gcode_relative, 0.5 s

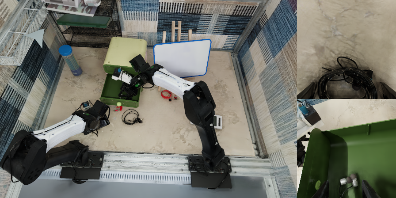R 318 137 132, -12 74 -66, 96 -7 -26, 48. L 183 273 14, 32 19 -93, 50 -86 0, 84. Camera -144 -7 907, 48 1 -88, 3 -100 1

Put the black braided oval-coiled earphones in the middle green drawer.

T1 G91 G1 X-10.9 Y-30.5 Z44.2 A2.8 B-0.2 C-0.7 S56.0
T2 G91 G1 X0.4 Y0.0 Z0.2 A0.1 B-0.1 C0.0 S71.5
